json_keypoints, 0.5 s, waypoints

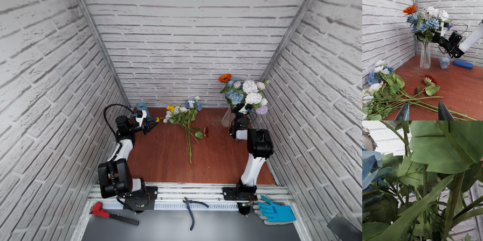R 538 -368 287, 87 -22 44, -15 -97 -17, 9. L 339 219 295, 41 -91 0, -91 -41 2, 30. Camera -131 64 894, 63 0 -78, 1 -100 1
{"right": {"points": [433.4, -341.8, 234.4, 540.3, -353.6, 289.6, 535.9, -381.9, 284.5]}, "left": {"points": [289.5, 328.3, 295.7, 316.6, 208.8, 295.8, 361.7, 229.3, 294.6]}}

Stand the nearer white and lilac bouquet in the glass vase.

{"right": {"points": [427.1, -346.6, 228.6, 534.2, -362.1, 281.4, 531.2, -381.6, 278.0]}, "left": {"points": [289.5, 328.3, 296.0, 316.2, 208.6, 296.1, 361.9, 229.4, 294.9]}}
